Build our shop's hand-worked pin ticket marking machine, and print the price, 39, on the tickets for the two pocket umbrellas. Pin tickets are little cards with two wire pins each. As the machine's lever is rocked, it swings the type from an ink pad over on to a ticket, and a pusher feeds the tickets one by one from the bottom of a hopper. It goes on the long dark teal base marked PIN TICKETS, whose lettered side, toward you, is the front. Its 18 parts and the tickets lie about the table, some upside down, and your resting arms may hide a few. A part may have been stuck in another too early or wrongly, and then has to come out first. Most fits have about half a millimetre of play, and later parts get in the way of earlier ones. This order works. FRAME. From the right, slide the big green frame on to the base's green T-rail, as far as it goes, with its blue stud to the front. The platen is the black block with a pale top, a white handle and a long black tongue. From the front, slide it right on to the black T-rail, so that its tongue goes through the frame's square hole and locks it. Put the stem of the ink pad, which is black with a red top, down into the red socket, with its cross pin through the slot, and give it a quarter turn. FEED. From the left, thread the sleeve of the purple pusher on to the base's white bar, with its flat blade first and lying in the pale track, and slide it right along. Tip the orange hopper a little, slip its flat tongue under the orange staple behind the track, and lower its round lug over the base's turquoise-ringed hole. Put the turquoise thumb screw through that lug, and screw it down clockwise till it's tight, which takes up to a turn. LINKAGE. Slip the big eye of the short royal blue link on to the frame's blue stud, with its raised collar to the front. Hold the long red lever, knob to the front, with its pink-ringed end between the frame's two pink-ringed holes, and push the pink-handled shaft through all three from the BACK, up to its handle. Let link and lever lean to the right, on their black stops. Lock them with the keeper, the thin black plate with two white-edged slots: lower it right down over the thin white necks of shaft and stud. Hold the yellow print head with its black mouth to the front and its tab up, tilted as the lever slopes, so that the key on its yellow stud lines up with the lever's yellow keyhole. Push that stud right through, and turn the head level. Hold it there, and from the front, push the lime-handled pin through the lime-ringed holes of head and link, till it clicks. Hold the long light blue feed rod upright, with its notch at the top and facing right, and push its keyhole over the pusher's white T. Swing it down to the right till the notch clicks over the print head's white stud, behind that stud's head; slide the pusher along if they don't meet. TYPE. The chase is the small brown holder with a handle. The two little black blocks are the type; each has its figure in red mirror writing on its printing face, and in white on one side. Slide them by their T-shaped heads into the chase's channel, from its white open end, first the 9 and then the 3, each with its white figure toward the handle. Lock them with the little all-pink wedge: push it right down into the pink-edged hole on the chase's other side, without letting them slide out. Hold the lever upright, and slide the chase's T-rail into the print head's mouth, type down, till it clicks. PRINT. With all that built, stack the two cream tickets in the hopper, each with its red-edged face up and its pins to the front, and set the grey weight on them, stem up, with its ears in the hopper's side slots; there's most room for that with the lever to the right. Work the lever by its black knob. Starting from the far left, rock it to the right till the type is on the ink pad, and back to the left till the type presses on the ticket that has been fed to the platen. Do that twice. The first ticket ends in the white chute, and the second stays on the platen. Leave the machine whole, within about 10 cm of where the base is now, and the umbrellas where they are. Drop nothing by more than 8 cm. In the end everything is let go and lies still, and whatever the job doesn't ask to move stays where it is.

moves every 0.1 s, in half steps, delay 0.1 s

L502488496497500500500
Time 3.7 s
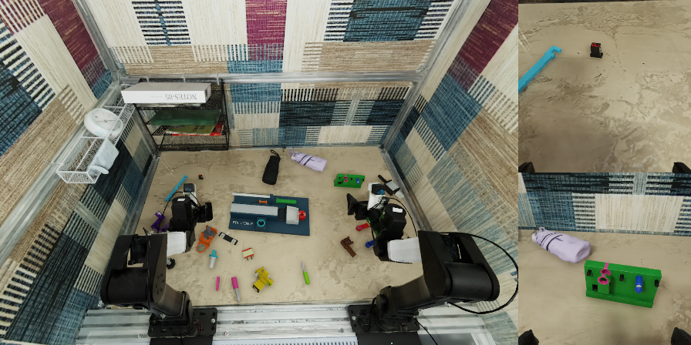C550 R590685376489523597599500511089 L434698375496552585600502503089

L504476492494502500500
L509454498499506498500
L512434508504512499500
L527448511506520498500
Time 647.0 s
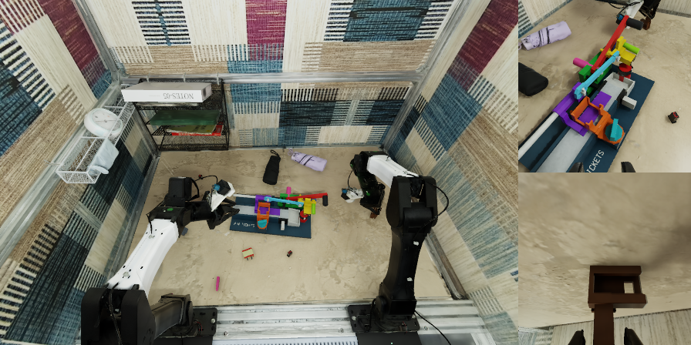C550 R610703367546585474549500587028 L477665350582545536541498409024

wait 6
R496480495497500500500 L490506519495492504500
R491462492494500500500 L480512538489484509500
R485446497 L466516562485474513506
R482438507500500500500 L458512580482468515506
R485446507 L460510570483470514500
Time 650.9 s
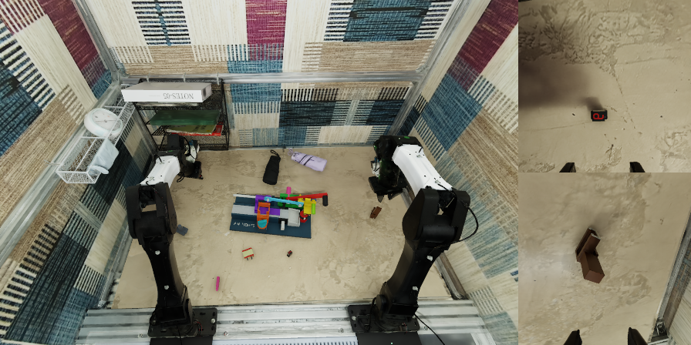C550 R608682367522597489598478497032 L428693411510585551598499482034

R499478511532558513500 L492510499497496503500
R498476510532558513500 L494508500
R499476511532558513500 L496502501
R499474511530558514500
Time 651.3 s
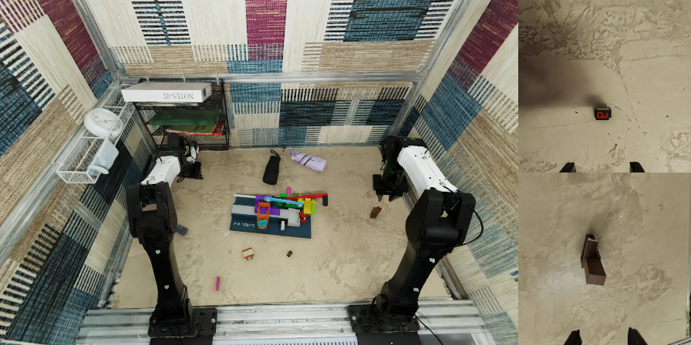C550 R609683367515599492594483469032 L428695411508586550599500483034

R500474513529556512500 L498496501
R500474513529556512500
R499476511527556514500
R500474513527558514500
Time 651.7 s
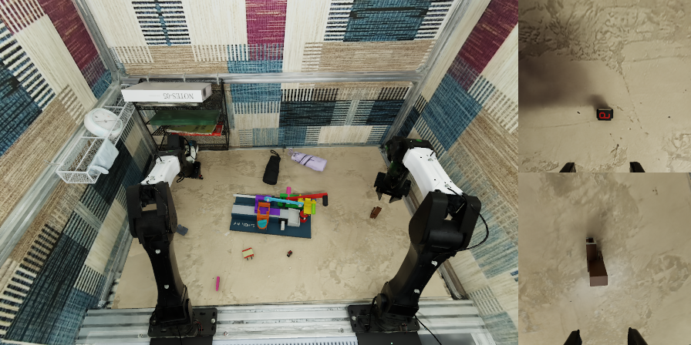C550 R609683367509600496583490445032 L427694411508586550599500484034

R502472514527558514500
R502472514527558514500
R500472513526556515500
R500472513526556515500
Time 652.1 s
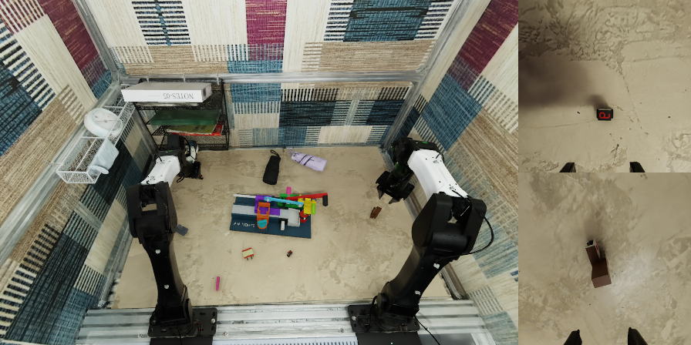C550 R609682367503600500565498424032 L427694411508586550599500484034

R502470514526556515500
R502470514524556516500
R502470514524558516500
R502470514523558518500
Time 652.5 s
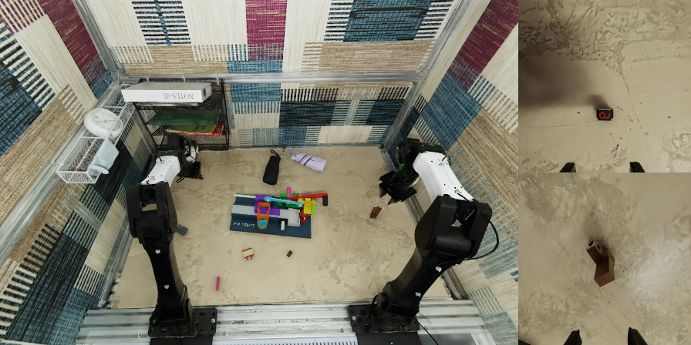C550 R610682367497600505542506409032 L427694411508586550599500484034

R502470514523556518500
R503468516523556518500
R503468516521556516500
R502468514520556517500
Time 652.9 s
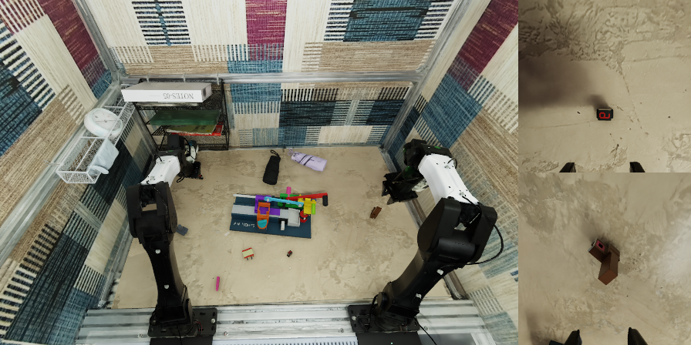C550 R610681367491599510515511402032 L427694411508586550599500484034

R502468514520556517500
R503468513520556520500
R503466513520556520500
R504466515520554520500
